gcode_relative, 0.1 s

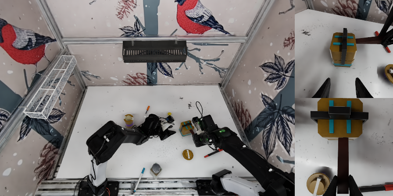R 225 -232 94, 35 8 -93, 27 -96 2, 16. L 294 -101 83, 25 -87 -42, -95 -30 6, 40. Camera -119 49 883, 64 0 -77, -1 -100 -1

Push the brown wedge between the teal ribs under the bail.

T1 G91 G1 X0.8 Y-0.8 Z0.6 A0.0 B0.0 C0.0 S0.2
T2 G91 G1 X-0.1 Y0.4 Z-0.9 A0.1 B0.1 C0.2 S40.3
